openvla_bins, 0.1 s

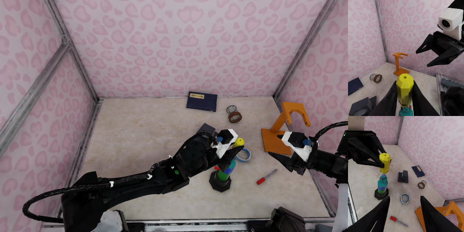R 332 96 602, -60 -24 76, 55 -81 18, 61. L 211 95 623, 90 -34 27, 44 69 -58, 27. Camera 871, 0 -63 -78

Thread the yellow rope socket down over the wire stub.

128 128 128 128 128 128 167 128 128 128 128 129 128 0
